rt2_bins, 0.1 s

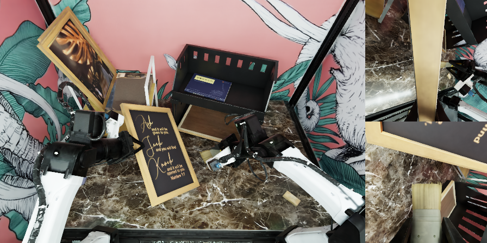R 289 -75 200, 34 54 -77, 66 44 61, 37. L 234 188 322, 50 -57 -66, 4 -74 67, 14. Camera -120 52 880, 63 0 -77, 1 -100 0

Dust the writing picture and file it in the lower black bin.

0 130 139 128 128 127 135 255 127 124 117 130 140 134 255
